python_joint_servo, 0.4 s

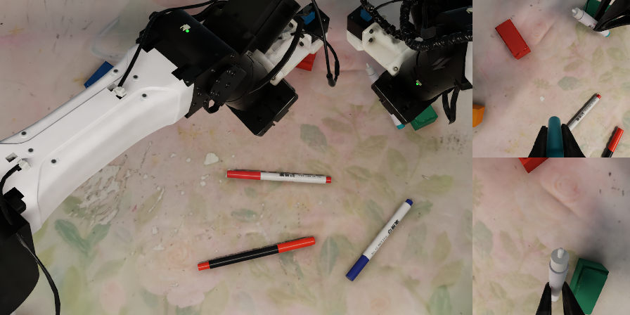R joints 14 107 76 -48 -8 -27, 365 -186 54, 15 19 -97, 67 -74 -4, 11. L joints -42 113 95 -48 7 6, 336 -25 116, 21 -35 -91, -76 -64 7, 13. Camera 4 -1 855, 33 3 -94, 0 -100 -3
right.servo_j([0.251, 1.866, 1.325, -0.833, -0.140, -0.465])
right.gripper.move(0.011)
left.servo_j([-0.729, 1.980, 1.663, -0.845, 0.122, 0.097])
left.gripper.move(0.013)

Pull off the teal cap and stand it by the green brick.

right.servo_j([0.263, 1.895, 1.330, -0.829, -0.072, -0.412])
right.gripper.move(0.000)
left.servo_j([-0.735, 2.041, 1.675, -0.926, 0.041, 0.119])
left.gripper.move(0.000)
